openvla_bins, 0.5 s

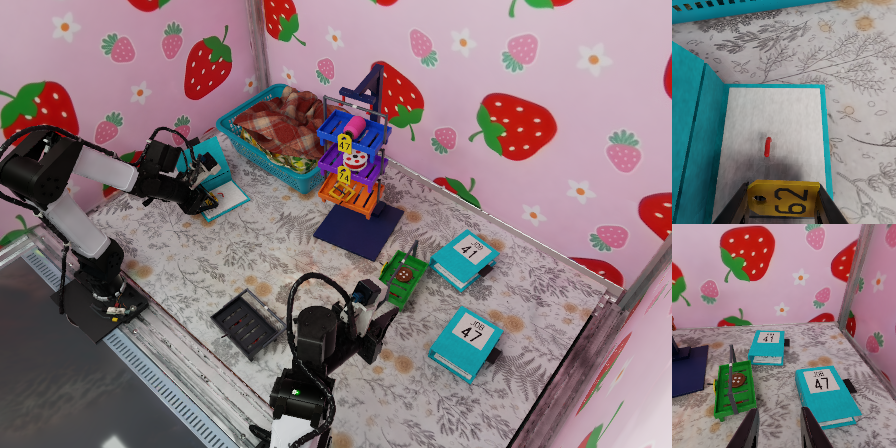R 87 147 924, 71 -41 57, 69 54 -48, 29. L -327 -63 1366, 53 16 83, 62 60 -51, 42. Camera 1025, -1 -65 -76

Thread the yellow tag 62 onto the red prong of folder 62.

128 128 128 128 128 128 80 128 128 128 128 128 128 99
